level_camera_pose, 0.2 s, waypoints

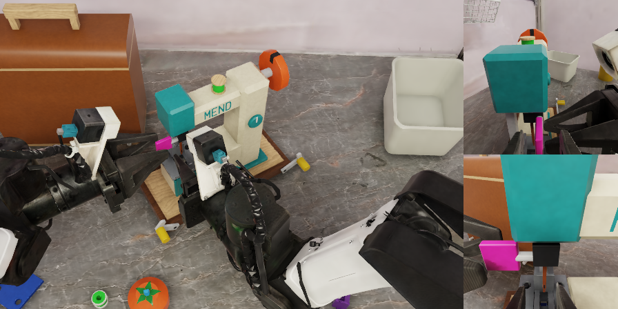R -44 542 387, -53 8 85, 85 0 53, 25. L -91 505 378, 85 -1 53, 53 3 -85, 28. Camera 681, 3 81 59, 100 -4 0
R489635347447508585585500553025 L477626344585499553553503415028

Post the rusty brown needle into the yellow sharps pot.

R488635349447506584584499554026 L479628346584501554554501416028
